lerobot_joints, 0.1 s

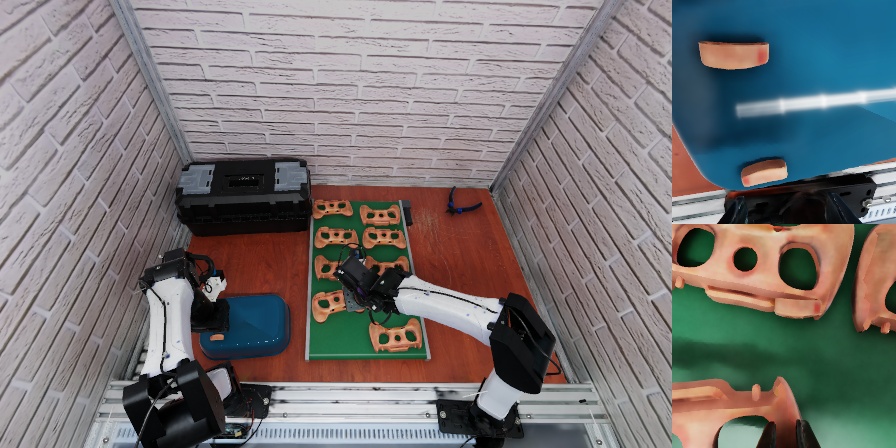R joints 57 102 73 -40 17 36, 265 4 92, 42 13 -90, 29 -96 0, 12. L joints 27 65 51 -80 7 25, 137 349 118, -3 -14 -99, 3 -99 14, 41. Camera -110 72 900, 60 1 -80, 6 -100 4
{"right_j1.pos": 56.6, "right_j2.pos": 102.0, "right_j3.pos": 72.8, "right_j4.pos": -39.7, "right_j5.pos": 17.2, "right_j6.pos": 35.6, "right_grip.pos": 13, "left_j1.pos": 27.3, "left_j2.pos": 65.4, "left_j3.pos": 51.1, "left_j4.pos": -80.4, "left_j5.pos": 6.9, "left_j6.pos": 25.0, "left_grip.pos": 44}

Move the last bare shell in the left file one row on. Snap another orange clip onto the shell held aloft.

{"right_j1.pos": 58.1, "right_j2.pos": 106.0, "right_j3.pos": 73.8, "right_j4.pos": -40.1, "right_j5.pos": 26.0, "right_j6.pos": 49.7, "right_grip.pos": 0, "left_j1.pos": 28.9, "left_j2.pos": 65.7, "left_j3.pos": 49.3, "left_j4.pos": -78.4, "left_j5.pos": 4.2, "left_j6.pos": 20.6, "left_grip.pos": 44}
